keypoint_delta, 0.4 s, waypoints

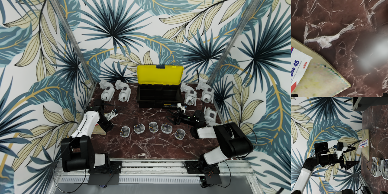R 158 710 414, -94 1 35, 0 100 -1, 79. L -273 796 374, 0 99 15, 72 11 -69, 85. Camera 884, 0 79 62, 100 0 0

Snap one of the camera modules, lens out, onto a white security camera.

R500500500500496500500505500 L577493440541483589478498490
